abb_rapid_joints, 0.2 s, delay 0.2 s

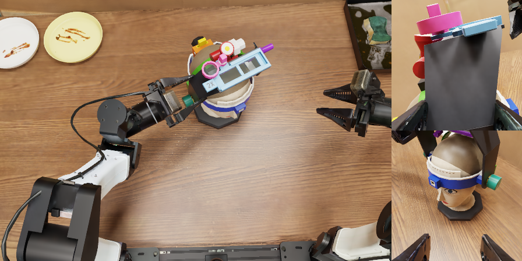R joints -28 95 75 -80 -69 -100, 317 -238 230, 39 84 -37, 91 -42 0, 42. L joints -11 94 35 67 54 13, 355 42 242, 42 -90 10, -85 -42 -33, 52. Camera 36 34 888, 33 1 -94, -3 -100 -3
T_ROB_R: MoveAbsJ [-27.7,95.1,75.1,-79.8,-68.8,-99.6], vmax, fine, tool0;
T_ROB_R: g_MoveTo 41.7;
T_ROB_L: MoveAbsJ [-10.6,93.8,35.0,66.7,54.0,12.9], vmax, fine, tool0;
T_ROB_L: g_MoveTo 51.9;

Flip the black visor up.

T_ROB_R: g_MoveTo 42.1;
T_ROB_L: MoveAbsJ [-8.9,95.2,37.2,66.3,56.0,5.8], vmax, fine, tool0;
T_ROB_L: g_MoveTo 41.0;
